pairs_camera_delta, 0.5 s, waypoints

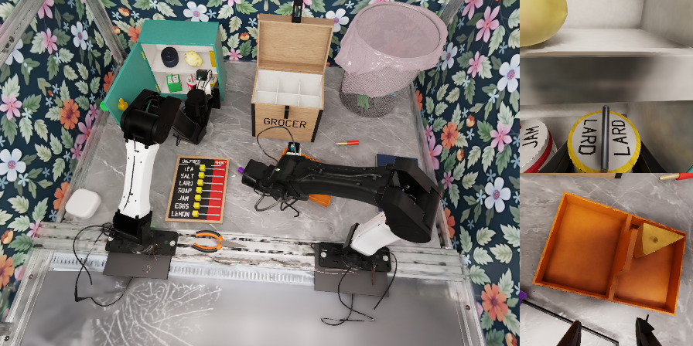R 99 32 865, 25 -4 97, 96 11 -25, 43. L -178 -322 1081, 11 -83 55, 99 10 -5, 46. Camera 878, 0 -46 -89

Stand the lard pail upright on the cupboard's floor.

R: position x=+22 y=-19 z=-14 rotation rx=+14.2 ry=+1.9 rz=+14.5 grip=+1 | L: position x=-3 y=+1 z=+8 rotation rx=+0.2 ry=-0.1 rz=-0.1 grip=-5
